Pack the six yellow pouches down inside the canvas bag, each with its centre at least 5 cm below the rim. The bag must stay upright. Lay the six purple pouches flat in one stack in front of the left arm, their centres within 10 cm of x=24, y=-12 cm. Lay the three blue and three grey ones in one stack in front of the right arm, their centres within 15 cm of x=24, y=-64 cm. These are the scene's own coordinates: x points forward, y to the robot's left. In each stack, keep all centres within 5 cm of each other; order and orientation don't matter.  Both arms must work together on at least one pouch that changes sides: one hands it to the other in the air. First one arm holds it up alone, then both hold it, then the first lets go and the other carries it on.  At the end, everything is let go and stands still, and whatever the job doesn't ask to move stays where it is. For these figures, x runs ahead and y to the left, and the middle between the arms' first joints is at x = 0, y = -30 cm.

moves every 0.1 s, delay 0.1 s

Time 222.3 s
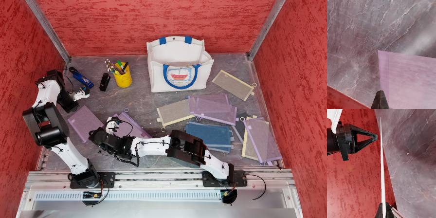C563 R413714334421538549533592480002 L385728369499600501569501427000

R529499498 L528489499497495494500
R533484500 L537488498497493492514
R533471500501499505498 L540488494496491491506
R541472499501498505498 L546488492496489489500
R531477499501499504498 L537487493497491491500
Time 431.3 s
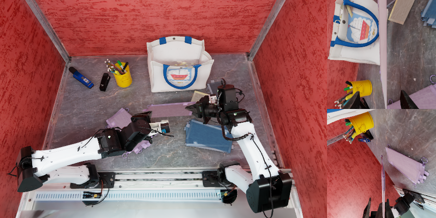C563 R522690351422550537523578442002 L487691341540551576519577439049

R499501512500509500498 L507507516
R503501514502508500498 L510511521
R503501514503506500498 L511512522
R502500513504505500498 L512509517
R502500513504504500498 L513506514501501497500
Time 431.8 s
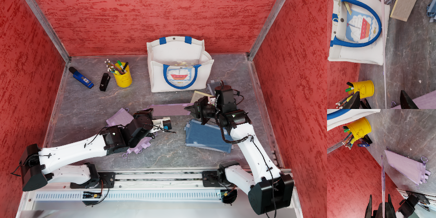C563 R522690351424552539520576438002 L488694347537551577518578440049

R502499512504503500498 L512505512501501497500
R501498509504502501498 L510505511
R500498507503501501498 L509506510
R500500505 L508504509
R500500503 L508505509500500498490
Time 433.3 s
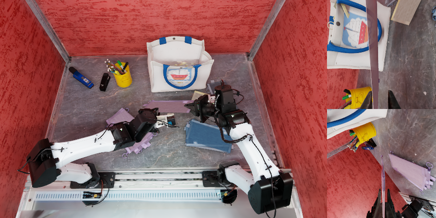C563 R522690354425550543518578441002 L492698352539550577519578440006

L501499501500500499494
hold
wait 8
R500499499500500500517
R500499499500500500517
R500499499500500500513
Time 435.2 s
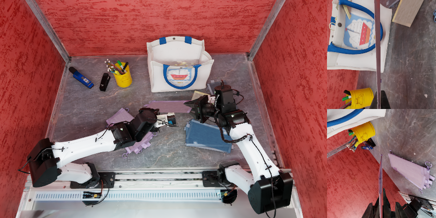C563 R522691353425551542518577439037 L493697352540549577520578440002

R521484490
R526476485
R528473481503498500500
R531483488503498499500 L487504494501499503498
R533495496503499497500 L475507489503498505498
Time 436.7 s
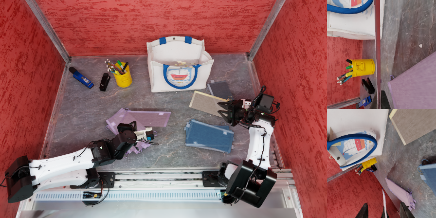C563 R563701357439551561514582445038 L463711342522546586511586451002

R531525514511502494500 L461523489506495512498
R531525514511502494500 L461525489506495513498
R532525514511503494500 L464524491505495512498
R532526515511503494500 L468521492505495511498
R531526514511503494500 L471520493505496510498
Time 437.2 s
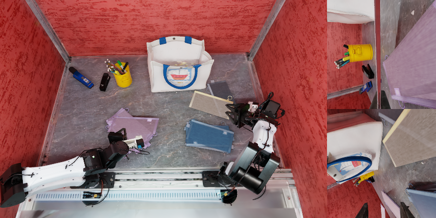C563 R575713361446549568514585450038 L450720338513542590505590457002

R531527514511503494500 L477517494504497509498
R531528514511503493500 L481514496503497508498
R531528514511503493500 L485510497503497507498
R528527514511503493500 L489513498502498506498
R524524512511503493500 L491513498502498505498
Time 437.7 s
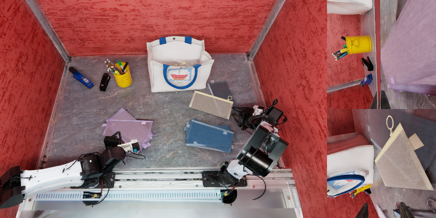C563 R587726365453546575514588455038 L444725337509540591501591460002

R520520511511502494500 L494511499502499503498
R518514509510502495500 L497508500
R515511509508502496500 L498505501
R511506506506501497500 L499503501
R506502504504500498500 L499505501
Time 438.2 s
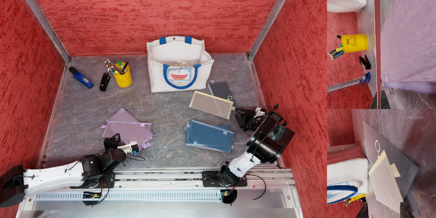C563 R593734367458543580519590461038 L443728336508540591500592460002

R503500502503500500500 L499508500
L498508500
L498507500501499501514
R500502499 L499506499500499500513
R500502498 L498508498499499500510
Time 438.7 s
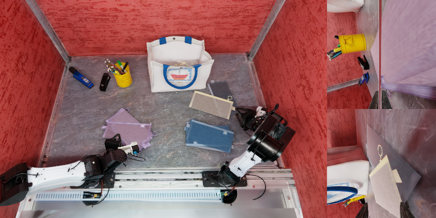C563 R594734368459541581519591464038 L443730336508541591499591459014

R499502498 L498508498
L497507498493499500514
L497508499487499501514
L498506499488500501507
L501503498492501501500
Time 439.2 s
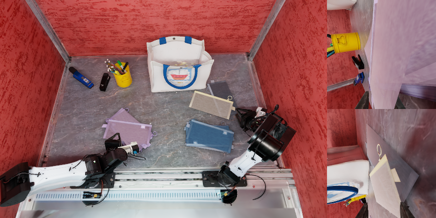C563 R594734368458541581518591464038 L442732337505548588501588452028

L501504496495502502500
L500503497497502502500
hold
L502499499
L501498500
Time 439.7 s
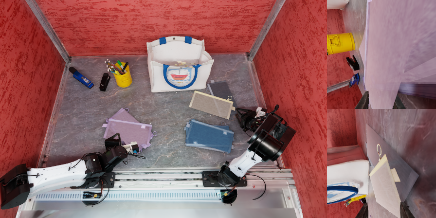C563 R594734368458541581518591464038 L442734336506551586499586449028

L501498500
hold
hold
hold
L500500499493500500500
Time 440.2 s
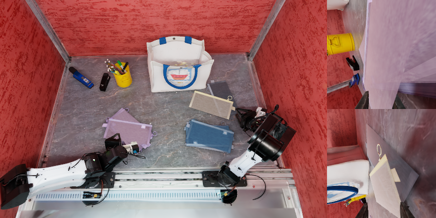C563 R594734368458541581518591464038 L442733336506552585498586448028

L500500498485500501500
L500499490485501501506
L500502480488502502506
L496503466491502503505
L491497459493500503500
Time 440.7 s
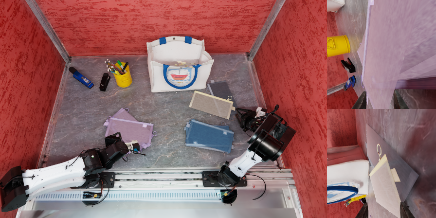C563 R594734368458541581518591464038 L445731331510562578496578438034

L487493472497496502500
L493490495497491500500
L500490514496488498500
L517490522494491494500
L533492523493496490500
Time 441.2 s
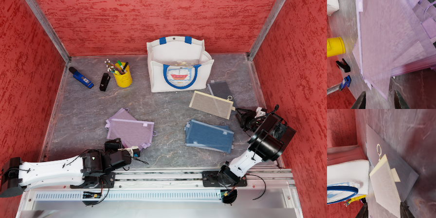C563 R594734368458541581518591464038 L446726328507567574502574433035

L542495524492500488500
L535497517494502490500
L537497518494502489492
L538499520494502488492
L543499526493500487495
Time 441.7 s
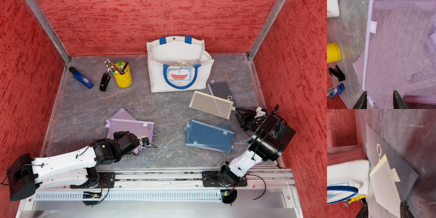C563 R594734368458541581518591464038 L458725336511574567510566426028

L534499520495501489500
L535499519495501489494
L537500521495501488494
L541503526493500488500
L532502520495500490500
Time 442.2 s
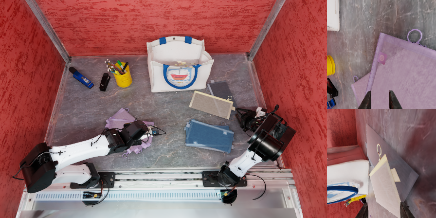C563 R594734368458541581518591464038 L471726344518578560518558420022

L533502519495500489495
L535503520494499488495
L540505526492498487500
L531504520494498489500
L531504519493499489494
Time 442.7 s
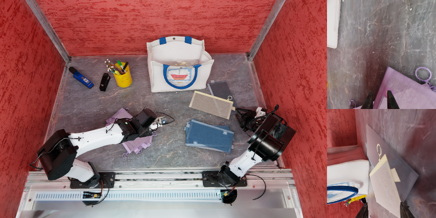C563 R594734368458541581518591464038 L484727353525580555525549417017

L533505519493499489494
L539508525491498488500
L529508518493498490500
L529508517493498490500
L532508518492498489500
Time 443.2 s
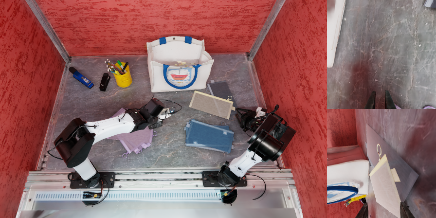C563 R594734368458541581518591464038 L495728360532581549531540413012

L539509524491498488500
L529510518492498491500
L528511516492498491488
L531511517491498490488
L537513522490498489500
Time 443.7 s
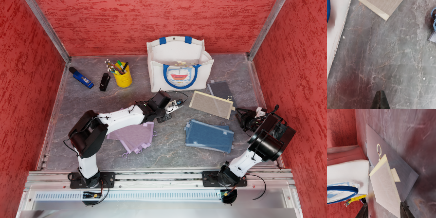C563 R594734368458541581518591464038 L508729369541580543536529412000

L526514516491499492500
L524515514490499492500
L527516514489499492500
L533516518489498490500
L525517513490498493500
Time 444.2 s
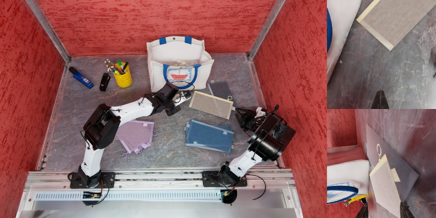C563 R594734368458541581518591464038 L521730378550578538541517410000

L519519508490499494500
L516517507491499495500
L517516508492499495500
L514516507492499496500
L511517505492499497500
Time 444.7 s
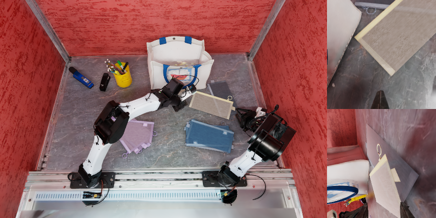C563 R594734368458541581518591464038 L529732382555576534543508410000

L508517504493500498500
L506517503494500499500
L505517503494500499500
L505517503494499499500
L506517503494499499500
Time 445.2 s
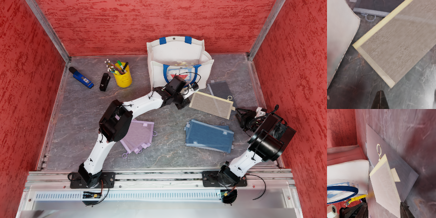C563 R594734368458541581518591464038 L533732384558575531544504410000

L503516501495499499500
L501516500495500500500
L499516499496500500500
L499516499496500501500
L499516500496500501500
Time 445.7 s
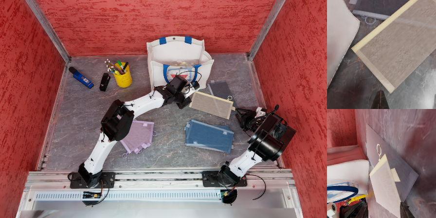C563 R594734368458541581518591464038 L534733385558575530544502410000

L499516499496500501500
L498514499497500501500
L498509499
L499504499
L500502499
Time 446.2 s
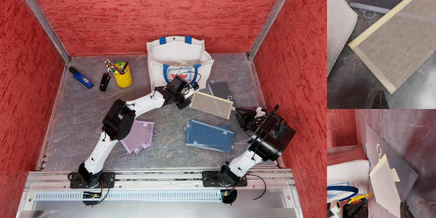C563 R594734368458541581518591464038 L534736385558576528544500410000

L500502499
L500502499
L499502499
L499502499
L500502499
L499502499
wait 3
L501498501
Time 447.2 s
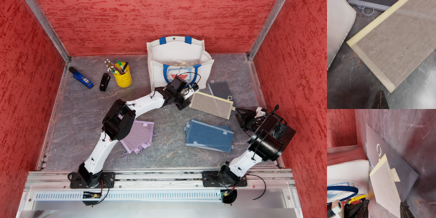C563 R594734368458541581518591464038 L533737384557577528544499410000

L501498501
R497500499500502499500 L510503508501502499500
R495500498500504499500 L516508513501504499500
R494499498501505499500 L521510517501506499500
R499492503503504498500 L514508511500505501500
R500489511505503496500 L505505505499504501500
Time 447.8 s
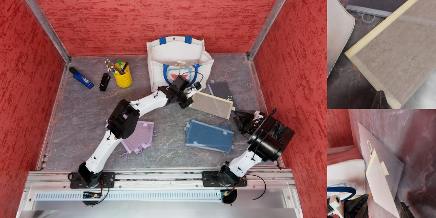C563 R591737365460543581514590459038 L539741389559576527541499409000

R500491515505501496500 L500503501
R498493516504501497500 L499501501
R499496515503501498500 L500501501
R501497511502501498500 L500502501
R502497508 L500503501
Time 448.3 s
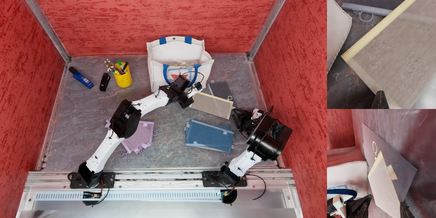C563 R590737368462542582515591461038 L539742389559576525540499409000

R502495507503501498500 L500503501
R502495506503500498500 L500502501
R501495506503500498500 L500505501
R501497504 L499507501
R501498503 L499509500
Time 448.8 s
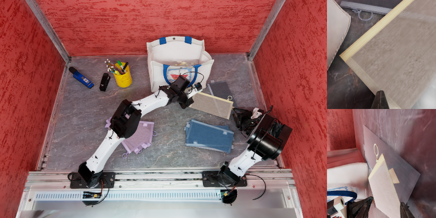C563 R591736370463541583517591462038 L539743389559577525540499408000

R501499502 L499511500
L498510500
L497510499
L496510498
L496510498
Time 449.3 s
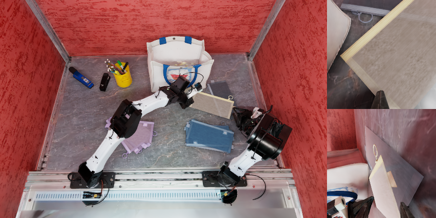C563 R591736370463541583517591463038 L540743389561575526540499408000

L496510498
L496510498
L496510498499500503500
L496510498499500503500
L496509498499500503500
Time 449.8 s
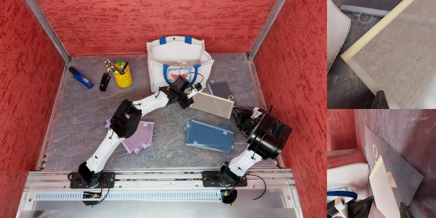C563 R591736370463541583517591463038 L540743389561575526539500408000

L496509498498499503500
L496509498498499502500
L496509498498499502500
L496509498
L496509498498499502500
L496508498498499502500
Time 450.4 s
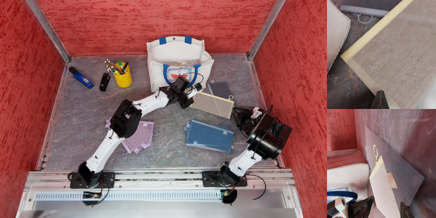C563 R591736370463541584517591463038 L540743389562574526539500408000

L496508497498499502500
L496508497498500502500
L496508497498500502500
L496508497498500503500
L496508497498499503500
R504506500500501501500 L496508497498499503500
R509511500500503501500 L496508497498499503500
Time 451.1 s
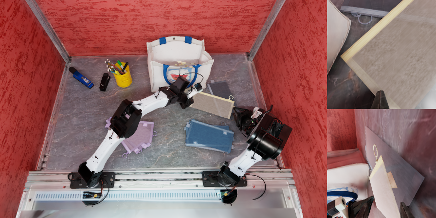C563 R591736370463541583517591463038 L540743390562574526538500408000

R506511502 L496508497498500503500
R502506505501501499500 L496508497498500503500
R501500506 L496508497498499503500
R502499506 L496508497498499503500
R496498516 L496508496498499503500
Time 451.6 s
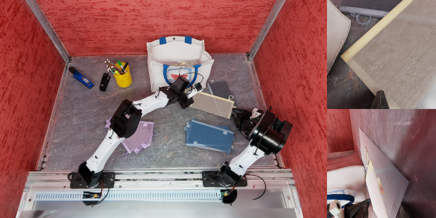C563 R591740371463541583516591462038 L540743390562574526538500408000

R492497526 L496508497498499503500
R488497533 L496508497498499503500
R490497534501503501500 L496508497498500503500
R497498523501504501500 L496508496498500503500
R501498513501504501500 L496508496498500503500
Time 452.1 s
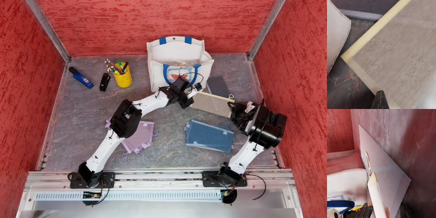C563 R586740382462542583517591462038 L540743390562574526539500408000

R505501504501504501478 L497508495497500502500
R505504500501503500478 L497508495497500502500
R504506498501502500471 L498507495497500502500
R503513494497503503480 L497510493497500503500
R503519491492505505490 L496507490496501504500
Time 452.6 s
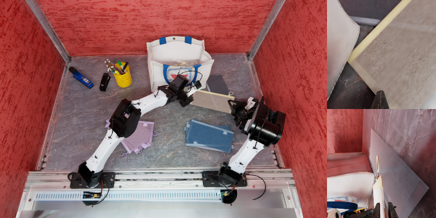C563 R587734385462533586521594473005 L538742393560574529542502409000

R503527487488505505500 L501497487496502502500
R501516488490504502500 L504476489498503500500
R499506489490503502500 L502462490498503500500
R497489493491503501497 L500450491498503500500
R497472499493503501497 L500438495
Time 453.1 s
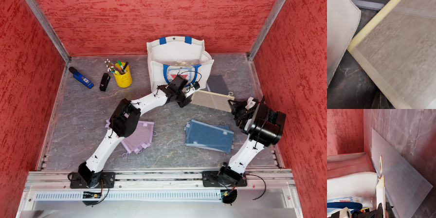C563 R587732385462536585516593468003 L535744390555580523542498409000

R498471500494503500497 L503439499502502496500
R499476500496503500498 L509439504506502492500
R500483498497502501498 L514439509509502489500
R500484498 L516439511510502488500
R500483499 L516438511510502488500
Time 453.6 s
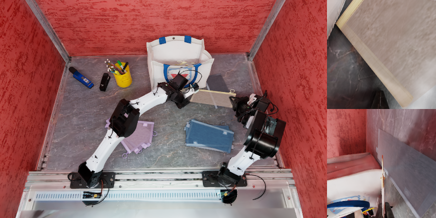C563 R586726385464540584516592463002 L532744387550585519542495409000

R500483500 L516438511510502488500
R500482500 L517440512511502487500
R501482501 L515444512510501488500
R501482501 L513453510509501490500
R501484501 L510468508507501493500
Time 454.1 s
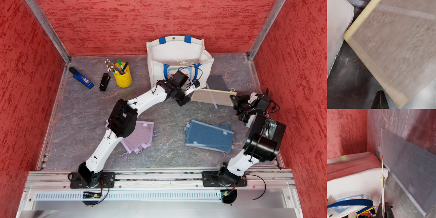C563 R586722385463540584515591463002 L535732389556579523540498408000

R500487500 L505488504503500496500
R500490500 L501504501
R500490500 L499511499
R501489500 L498512498
R501489500 L498512499
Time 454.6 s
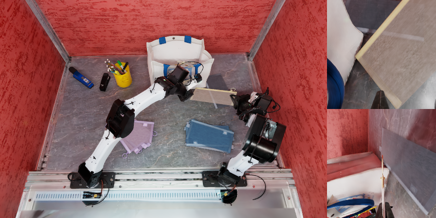C563 R586721385463540584515591462002 L537726391561575526540500408000

R501490501 L498512499
R501494501 L498511499
R501498501 L498511498
L498510499
L499509499
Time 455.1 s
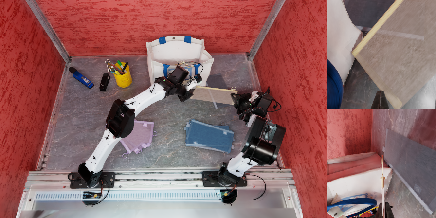C563 R586719385464539585515592464002 L536727390560576525540499408000

L500505500
L500505500
L500505500
L500504500
L500504500
L500502501
hold
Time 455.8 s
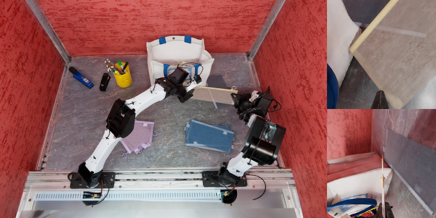C563 R586719385464539585515592464002 L536729390559577525540499408000

hold
L500497501
L500497501
L500497501
L500497500
L500497500
L500497500
R502496494 L493493495
R505493488 L486490490
R504482484 L476483481
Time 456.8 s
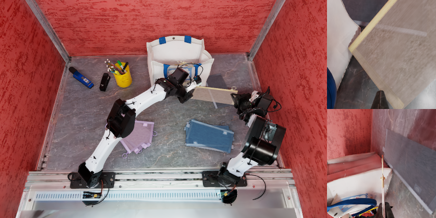C563 R586719385464540584515592463002 L535732389558578524540498408000

R503473483 L472469476
R500473484 L476456480505501496500
R501473487503496497498 L480444486507501494500
R503475488506494495498 L480443488507501494500
R505475489508493493498 L474452484505501496500
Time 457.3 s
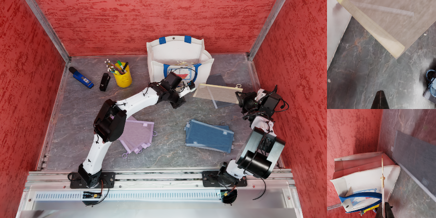C563 R589707380466537586518593467002 L525724379557579523540498408000

R505471490510492491498 L468460479503501497500
R503468491512491490498 L466465476502501498500
R500476493509492492498 L475473482
R499475494510492492498 L474481481
R499473494510491492498 L469491476
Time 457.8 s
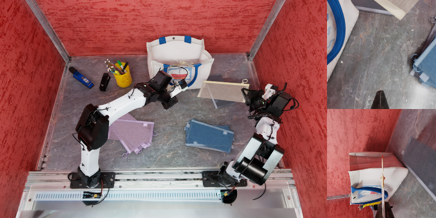C563 R591696379464530588529594480002 L515713373559577525541499409000

R500467494512491491498 L462498471
R499458495515490488498 L474491482502501498500
R497454495517489487498 L489484493504502496500
R496464495514490489498 L500484500505502496500
R493464496514490489498 L500489499503502497500
